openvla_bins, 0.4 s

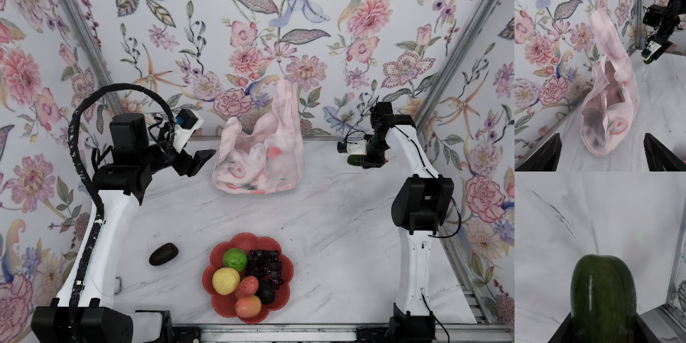R 379 -40 1012, 4 37 93, 15 -92 36, 48. L -137 -72 709, 64 -34 69, 65 71 -26, 77. Camera 868, 0 -64 -77

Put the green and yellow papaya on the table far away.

154 124 152 138 129 128 111 128 128 128 129 128 128 209
